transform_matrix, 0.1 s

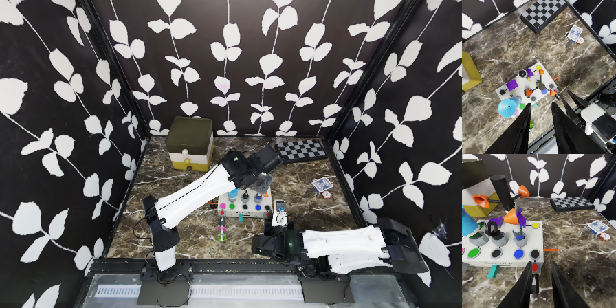R 181 -116 151, 91 -4 -41, -3 -100 3, 28. L 242 -42 288, 41 -31 -86, -58 -81 2, 33. Camera -118 68 886, 63 -1 -77, 0 -100 1
right matrix: 0.413 -0.030 0.910 0.181 0.017 -0.999 -0.041 -0.116 0.911 0.032 -0.412 0.151; gripper: 0.028
left matrix: 0.704 -0.581 0.408 0.242 -0.493 -0.813 -0.309 -0.042 0.512 0.016 -0.859 0.288; gripper: 0.033

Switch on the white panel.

right matrix: 0.479 -0.047 0.877 0.169 -0.023 -0.999 -0.041 -0.089 0.878 -0.001 -0.479 0.144
left matrix: 0.717 -0.562 0.413 0.235 -0.490 -0.827 -0.275 -0.011 0.496 -0.006 -0.868 0.304; gripper: 0.055
